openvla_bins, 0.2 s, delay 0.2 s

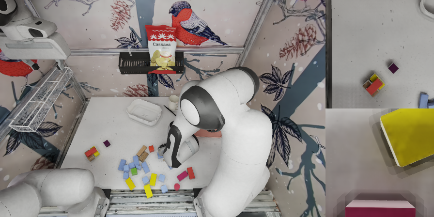R 69 261 913, 0 65 76, 92 -30 25, 48. L -413 -151 527, 0 67 74, 100 0 -1, 78. Camera 881, 0 -65 -76

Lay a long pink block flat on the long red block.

128 128 128 128 128 128 106 128 128 128 128 128 128 255
